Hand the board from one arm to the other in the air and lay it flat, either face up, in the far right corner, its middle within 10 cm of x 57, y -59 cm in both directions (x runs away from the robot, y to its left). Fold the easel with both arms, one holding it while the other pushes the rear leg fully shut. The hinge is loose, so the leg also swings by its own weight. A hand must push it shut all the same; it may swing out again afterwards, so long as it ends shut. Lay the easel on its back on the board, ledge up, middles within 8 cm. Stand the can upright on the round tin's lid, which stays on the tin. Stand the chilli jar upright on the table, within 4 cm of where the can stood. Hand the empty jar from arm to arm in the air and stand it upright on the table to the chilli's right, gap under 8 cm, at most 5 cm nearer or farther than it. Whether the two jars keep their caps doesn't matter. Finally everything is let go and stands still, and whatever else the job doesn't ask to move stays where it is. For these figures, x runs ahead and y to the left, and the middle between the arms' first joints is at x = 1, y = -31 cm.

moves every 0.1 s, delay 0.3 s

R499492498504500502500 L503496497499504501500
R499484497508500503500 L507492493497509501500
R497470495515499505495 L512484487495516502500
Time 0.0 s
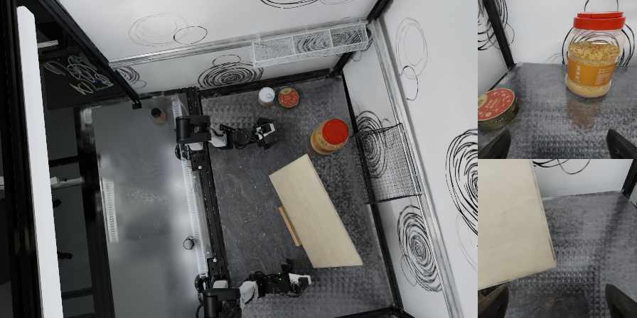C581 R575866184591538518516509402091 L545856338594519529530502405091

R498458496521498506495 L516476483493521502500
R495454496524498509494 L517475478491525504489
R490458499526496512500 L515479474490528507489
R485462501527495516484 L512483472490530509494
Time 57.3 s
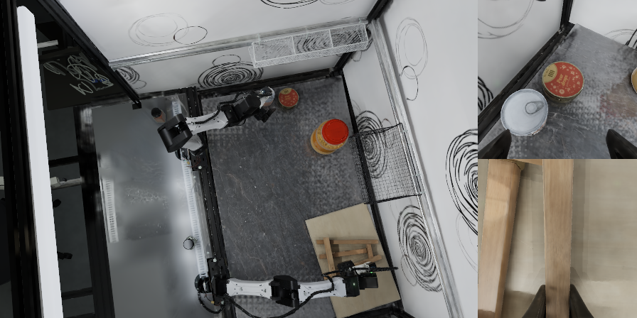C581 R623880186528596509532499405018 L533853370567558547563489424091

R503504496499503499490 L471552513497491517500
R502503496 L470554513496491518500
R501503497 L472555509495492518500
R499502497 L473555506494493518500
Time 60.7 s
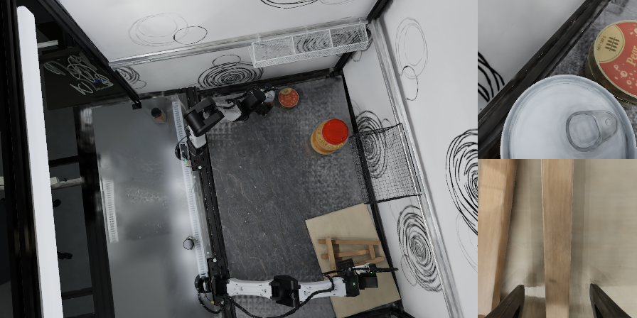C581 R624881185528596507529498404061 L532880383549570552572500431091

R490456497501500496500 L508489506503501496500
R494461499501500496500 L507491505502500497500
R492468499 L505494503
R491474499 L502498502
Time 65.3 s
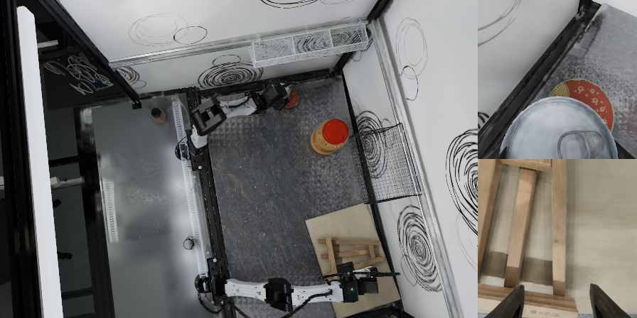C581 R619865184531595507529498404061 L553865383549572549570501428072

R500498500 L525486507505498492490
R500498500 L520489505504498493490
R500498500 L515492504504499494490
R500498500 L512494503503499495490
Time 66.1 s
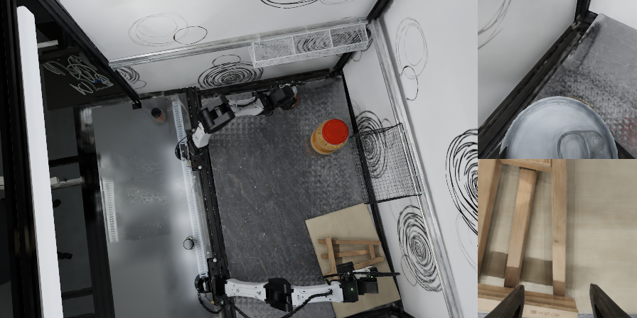C581 R619865184531595507529498404061 L559866385551569552572500430072

R500498500 L504502499
L503501498
L502501498
R500498500 L503501498
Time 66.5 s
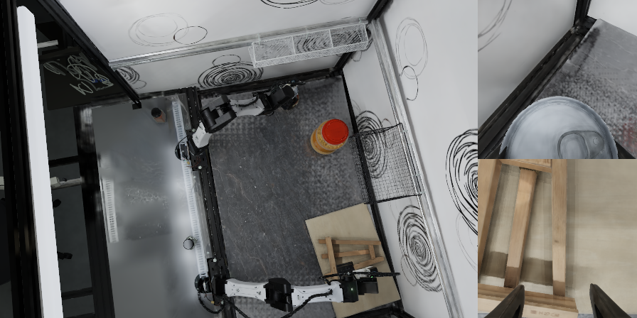C581 R619865184531595507529498404061 L560867386552567553572499430072

L503501498
L502501498
L502501499
L502501499
L501501499
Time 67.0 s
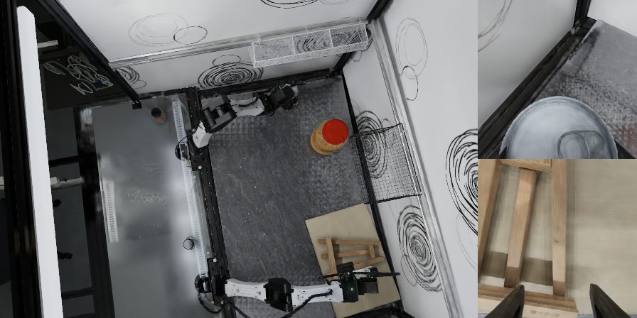C581 R619865184531595507529498404061 L561867386552566553572499430072

hold
hold
hold
hold
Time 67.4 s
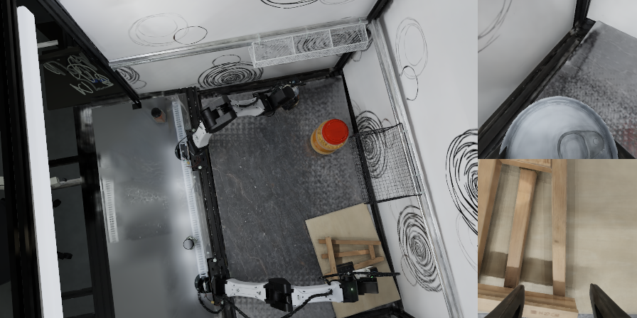C581 R619865184531595507529498404061 L561867386553566554572499430072

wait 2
L500501499500500500520
L500501499500500500520
L500501499500500500518
L500497501
L500494503
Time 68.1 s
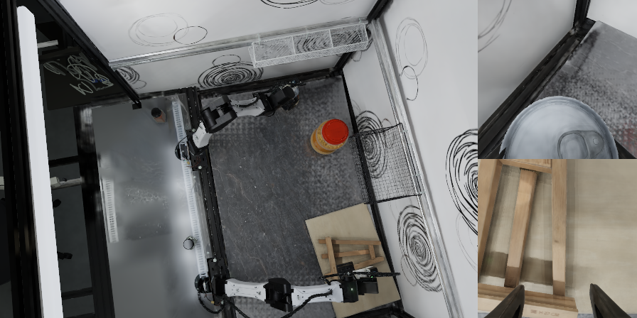C581 R619865184532595507529498404061 L561868385552567553572500430090

L500494503
R488498505499498502500 L494486496
R477496511498497504500 L487477489
R466493514497496505500 L479469481
R462491519496495504500 L476460477
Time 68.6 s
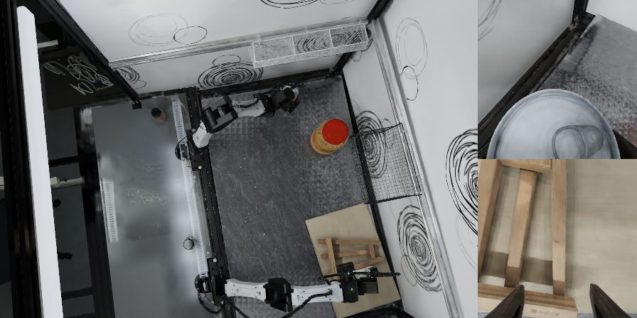C581 R618865184531595507529498404061 L561869384552567553571500430091

R461492520495495504500 L474461477
R462495518495496504505 L466476485
R463498515495497505505 L457492492498498502500
R461500512495497506500 L452502498497498503500
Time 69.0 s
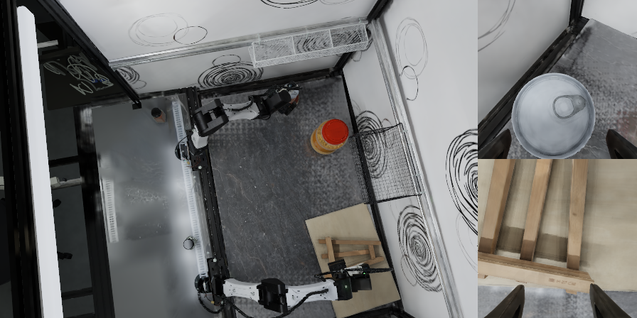C581 R605862189525597507534498406061 L555858378555565553570499429091

R472502507496499504500 L465502501497498502500
R470502508496499504500 L467501504
R466502509495499505500 L466502504498501500500
R459501512495498506500 L457505505
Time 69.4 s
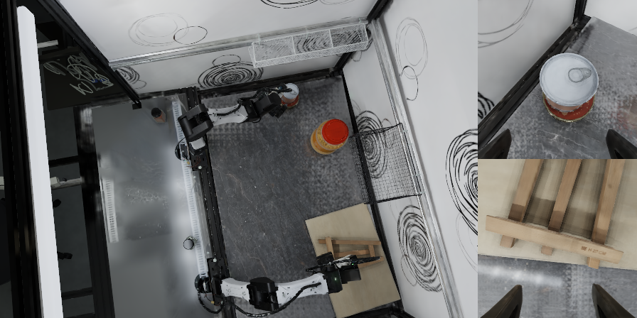C581 R594859194521598506539497408065 L542857376552567553572498431091

R470501510496499505500 L471499505
R468501508496500505514 L474498504500503499500
R465503507495500505514 L472500504500504499500
R456505509494499507508 L462504505499503500500
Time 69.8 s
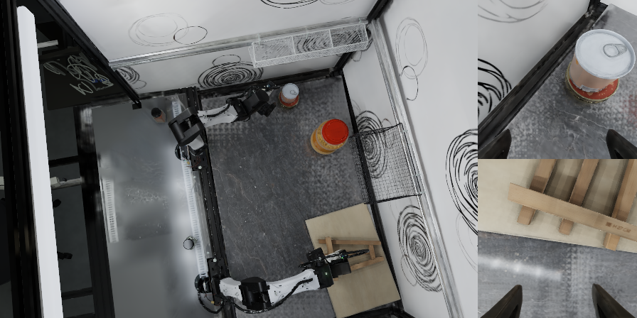C581 R583858198518598504543496410065 L529860378550569553574498433091

R468503508495499505500 L472500504
R468502508496500505500 L475499502500503500500
R464504506495500505500 L470503500499504501500
R456506508494499506500 L460507501498503502500
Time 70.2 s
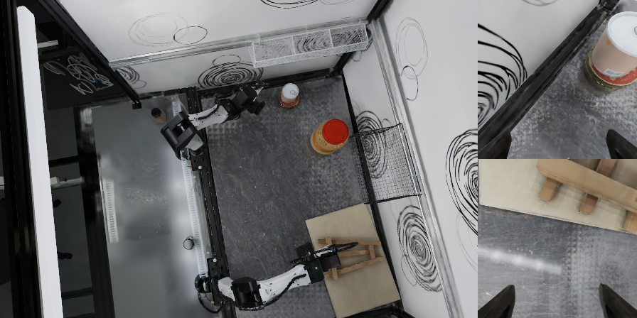C581 R572857202515599502547495412079 L519862380549570552575497434091

R466504507495499505500 L470504500499503502500
R467503506495500505500 L472504497499504502490
R464505505495500506500 L470505496498504502490
R455507507494499507500 L459507497497502503494
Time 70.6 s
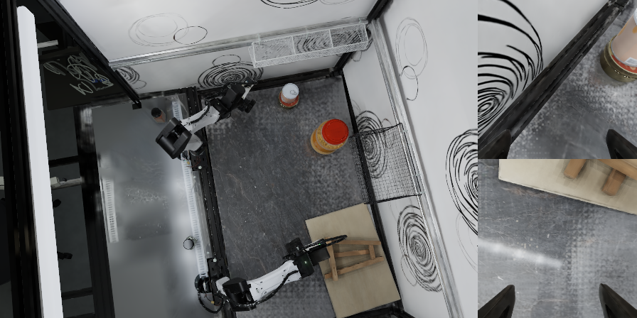C581 R561856206512599501550495414079 L507863383548570553576497435091

R465505505495499506500 L471505496498503502500
R465504504495500505500 L472505493498504502500
R463506504494500506500 L469505492497504503500
R454507506494499506500 L460505493497502503500
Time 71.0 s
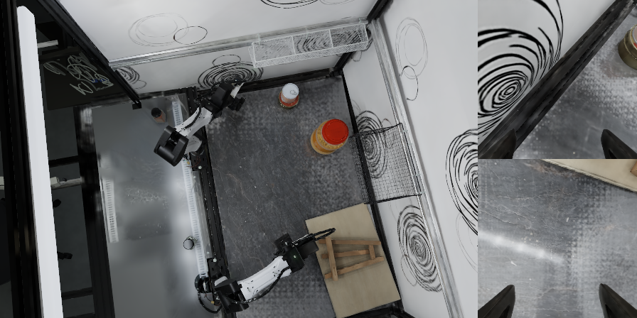C581 R551855210510600500554495416079 L496864384546571553578497437081

R465505504494499506500 L472503492497503502500
R465505501494500505500 L474504488496504502500
R463506501494500505500 L471504486496503502500
R454507503494499506500 L462502487496501502500
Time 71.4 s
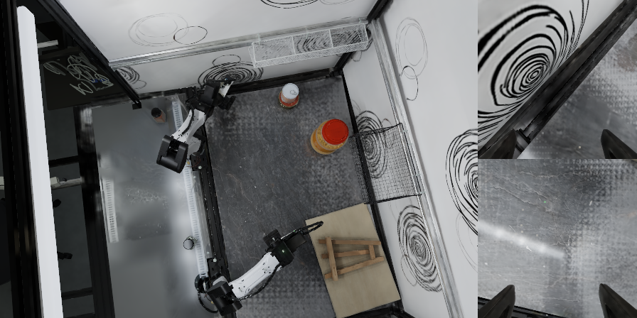C581 R539855213507600499557495418079 L484865384542573554580499440081

R465505501494500505500 L474502487497502502500
R466505500494501505500 L476501484496503502500
R462506500494501506500 L474498483495503501500
R453507501493499506500 L464494484496500501500
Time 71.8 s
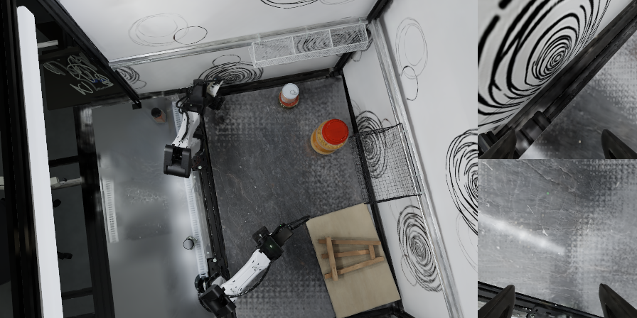C581 R528855216505600498561495421079 L472865383537575555583500444081

R464505499494500505500 L477492488497502500500
R465504497494501505500 L481488486498503500500
R462505497494501506500 L478486485498502500500
R453506498493499506500 L468484483497499500500
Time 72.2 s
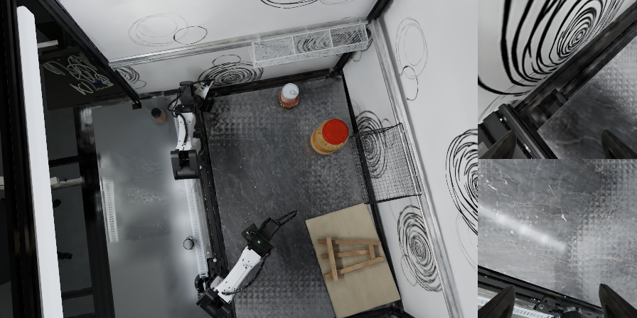C581 R517855219504600496565495424079 L460866380532579553586499448081

R464505496493500505500 L480486486
R465505495493501505500 L483487484497502499500
R463505495492501505500 L481487482497502499500
R455505495492499505500 L471484481497498499500
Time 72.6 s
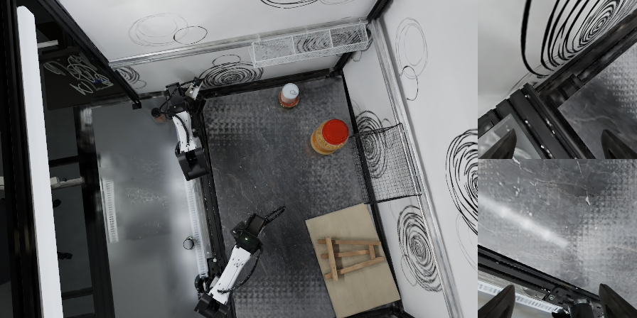C581 R506855221501600496568497427079 L449862377527580553589501454081

R465504493492500504500 L482486485
R466503491492501503500 L485487484498502497500
R464503491492501503500 L483488482497502497500
R456503491492499503500 L473484481498499497500
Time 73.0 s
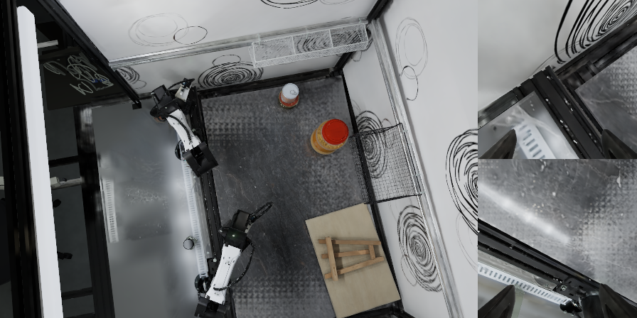C581 R494855222498600495572498430079 L438859373521583552592502460081

R468503490492501503500 L484486486
R468503490492502502500 L487488486500502497500
R465503489491502502500 L485489484500502497500
R457502490491499502500 L476488482500499496500
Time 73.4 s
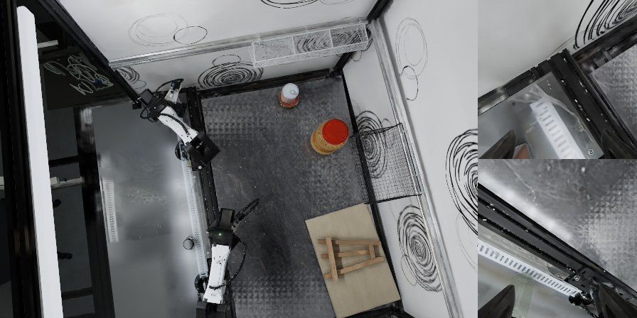C581 R482855223495600494575499434079 L427857369518585550594501465081

R470502490492501501500 L485489487501501497500
R472501492492502501500 L493490490501503497500
R472501494492502500500 L498491492502503496500
R470500494492501500500 L495491492502502496500
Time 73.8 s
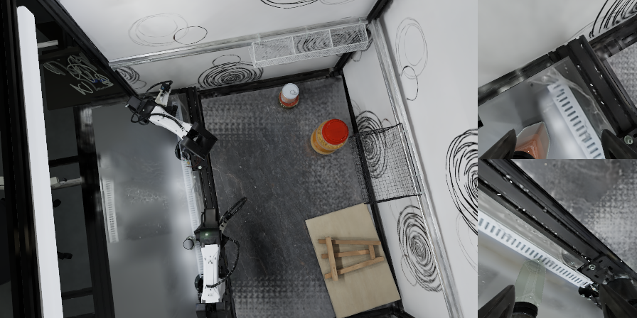C581 R470855221493599491578500438079 L417856363516586548595500469081

R473501495492501500500 L495492493502501496500
R482502495493503499500 L500492496502502496500
R486502496493502499500 L505492498502502496500
R488502496493502498500 L508492499502501496500
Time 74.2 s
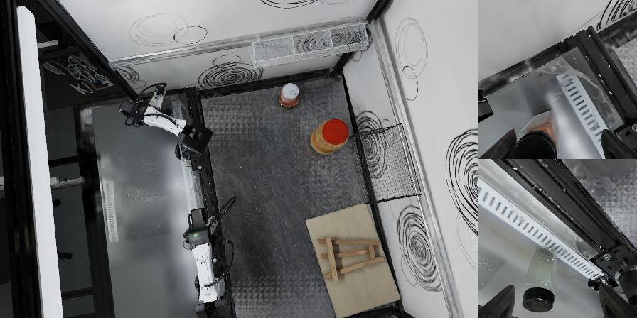C581 R461854221491599490579501439079 L413856361516587547595500468081

R488502497494501498500 L509492499502501496500
R489503497494501498500 L508492500502501496500
R491503497494501498500 L508492500502501496500
R492503498494501498500 L507492500503500496500
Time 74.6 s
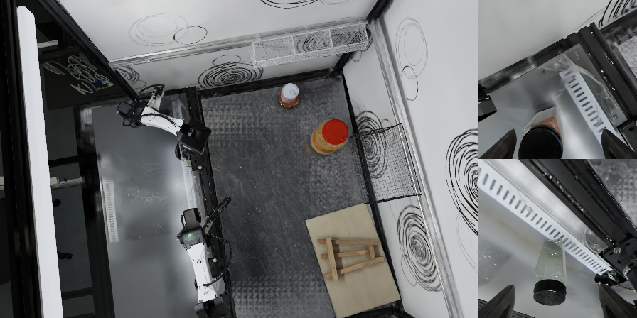C581 R457853220490599489580501439079 L412856360516587547594501467081

R491503498494501498500 L506495500502500497500
R493503498494501498500 L505497501
R495503498494501497500 L503498501
R498504498495501497500 L501498501
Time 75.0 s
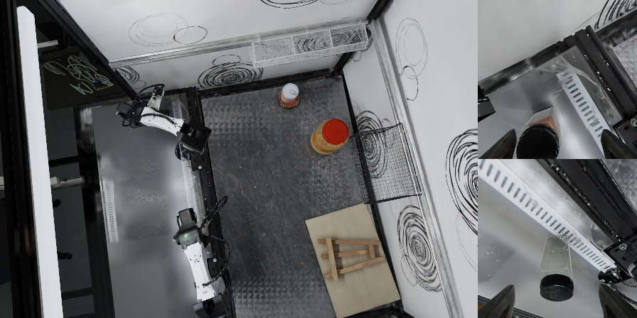C581 R454853220489599488580501440079 L414855360519586548594498467081

R500504498495501497500
R501504497495501497500
R501504498495501497500
R501503497495501497500
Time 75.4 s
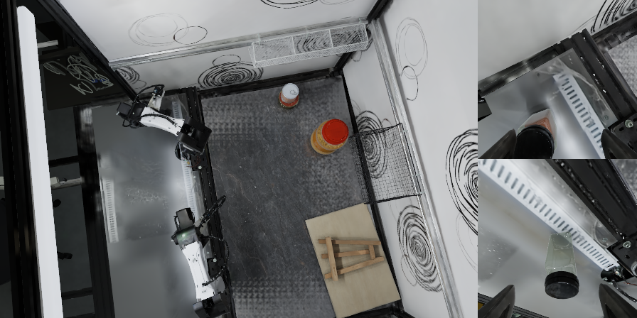C581 R452853220489599488580501440079 L415854360520585549594498466081

R501502497496501498500
R501501497
R501500498
hold
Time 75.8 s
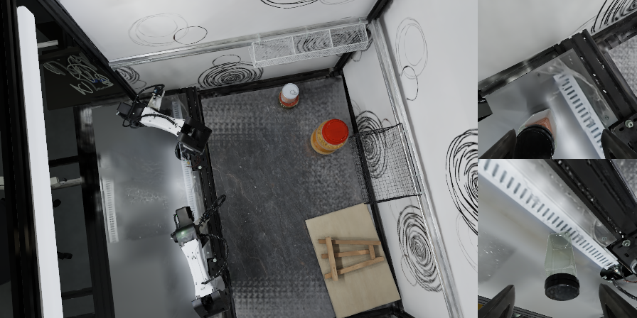C581 R452854220490598484579498439079 L415854360519585549594498466081

hold
hold
hold
R499502499500496501500 L493495496500496500500
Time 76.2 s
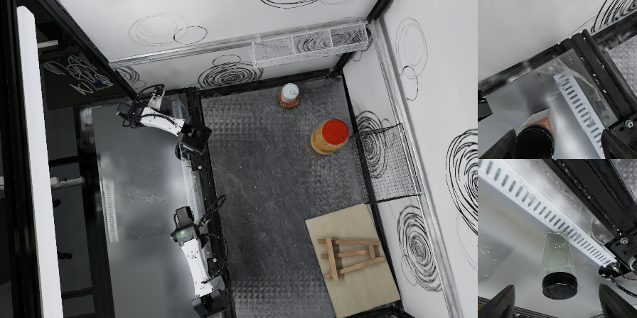C581 R452854219491598483579497439079 L415854360519585549594498466081

R497504498499492501500 L488490493501491501500
R496508496497487502500 L484492483500485500500
R494511495496483502500 L485498475500480499500
R494514492494482504500 L487506469499477497500
R493517489493482505500 L489513466499476496500
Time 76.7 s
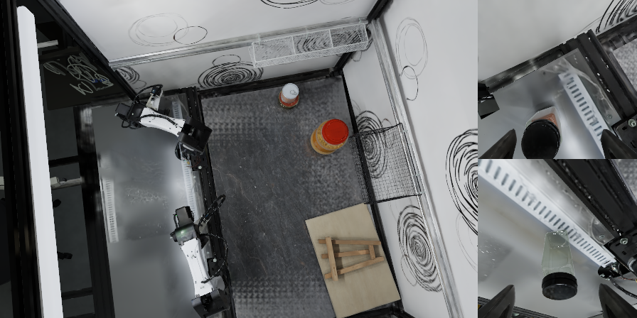C581 R452855219491598481581496442079 L411851358514585551596501473081

R493523486491485506491 L495527484499483495490
R493527484490489506491 L499536502499491496490
R494524487491492506494 L500533512500497498494
R494521489493495506500 L497529514
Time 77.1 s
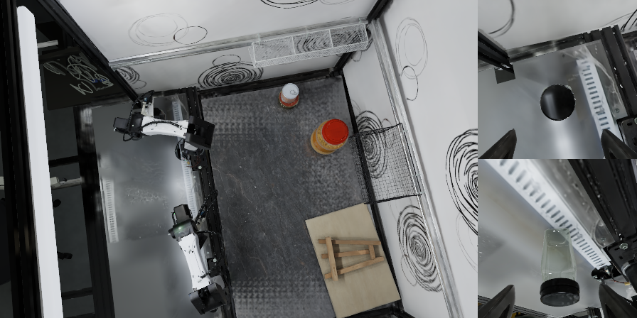C581 R450859217492596473589495455076 L406853348501585553600500498076

R494519491494496506500 L493525512499497501500
R495518490494497506500 L495525512499497500500
R496515492495498505500 L496521508499497500500
R498510494497498504500 L496520506498497500500
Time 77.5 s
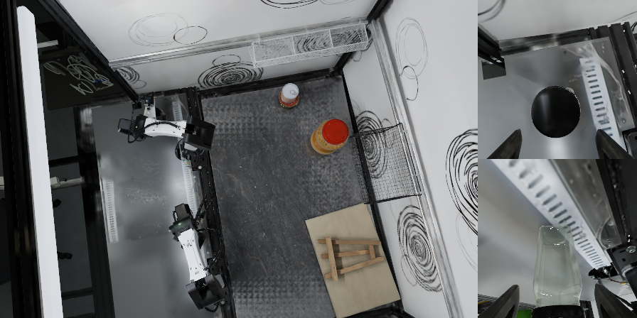C581 R449865213490593464591494460070 L407862352502585553600498498071

R499506496499498503500 L497518505498497500500
R500504497 L498518504498498499500
R501504496 L499518502498498499500
R501504496 L499517502497498499500
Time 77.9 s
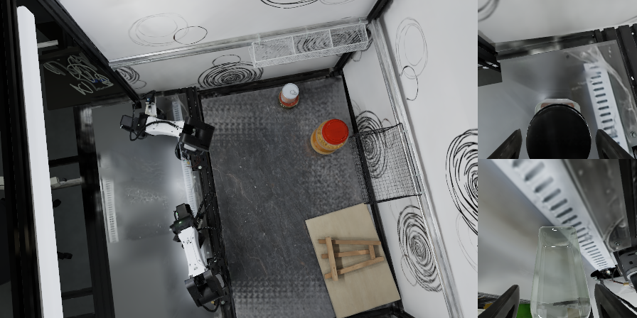C581 R448868212488591461592496461070 L407866355502584554600498499071

R501504496 L500517503497499499500
R501503497 L500516503497499499500
R500502498 L500515500497499499500
L501512498497498499500
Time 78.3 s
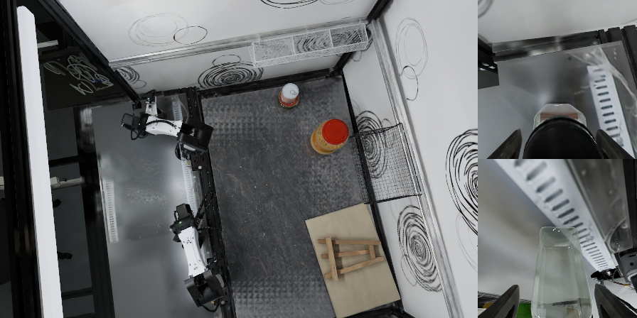C581 R448868212487591461592496462070 L406868357502584554600498500071

L501510497498498499500
L502510497497499498500
L502510497497499498500
L502509497497499498500
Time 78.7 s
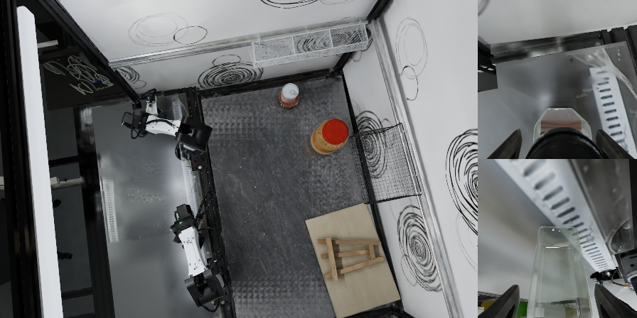C581 R448869211487591460593497462070 L406869358501584554600498500071

L502508498
L502505498
L501503499
hold
